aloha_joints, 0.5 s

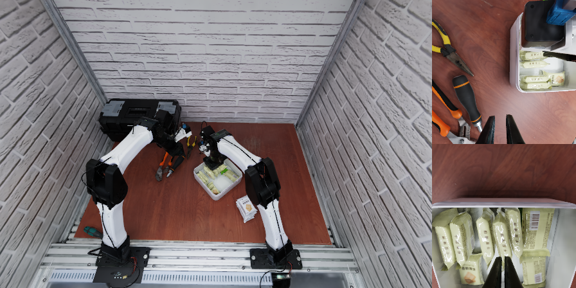R joints 34 125 110 -67 -1 -8, 383 -52 83, 10 9 -99, 65 -76 0, 2. L joints -18 116 109 -67 22 25, 408 104 156, 12 -43 -89, -74 -64 21, 16. Camera -114 -57 900, 61 0 -79, 1 -100 1
[-0.314, 2.023, 1.895, -1.163, 0.376, 0.433, 0.18, 0.587, 2.185, 1.928, -1.167, -0.013, -0.137, 0.02]

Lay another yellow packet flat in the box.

[-0.314, 2.023, 1.895, -1.163, 0.376, 0.433, 0.17, 0.567, 2.366, 2.191, -1.272, -0.011, -0.147, 0.02]
